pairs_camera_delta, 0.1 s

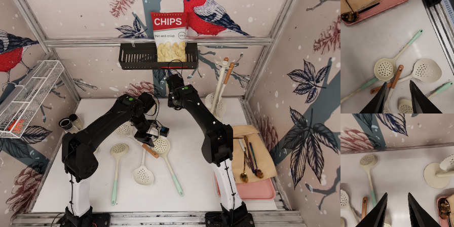R 40 -55 939, 0 8 100, 100 7 -1, 41. L -76 125 806, 38 70 60, -39 71 -58, 42. Camera 874, 0 -64 -77

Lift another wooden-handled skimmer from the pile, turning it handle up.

R: position x=-5 y=-9 z=-3 rotation rx=+2.4 ry=-0.8 rz=+0.6 grip=+1 | L: position x=-5 y=+13 z=+27 rotation rx=+3.1 ry=-0.7 rz=+8.8 grip=-5
